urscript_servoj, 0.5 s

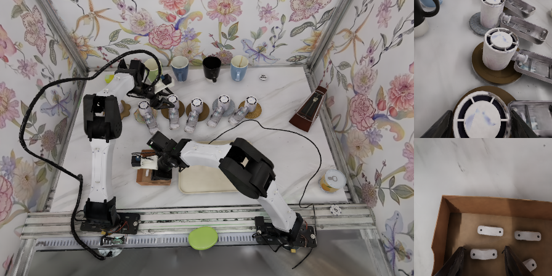R joints 63 127 88 -21 -20 -31, 191 184 16, -8 56 -82, 99 14 0, 46. L joints -2 145 122 -54 53 70, 520 158 56, 11 -80 -59, -98 -18 6, 59. Camera -137 -41 878, 50 3 -87, 7 -100 0
servoj([1.0961, 2.2135, 1.5340, -0.3656, -0.3434, -0.5324]) # right
rq_move(133) # right
servoj([-0.0366, 2.5322, 2.1209, -0.9372, 0.9299, 1.2165]) # left
rq_move(97) # left

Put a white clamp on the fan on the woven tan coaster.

servoj([1.0973, 2.2177, 1.5352, -0.3714, -0.3354, -0.5369]) # right
rq_move(146) # right
servoj([-0.0366, 2.5280, 2.1209, -0.9347, 0.9299, 1.2165]) # left
rq_move(92) # left
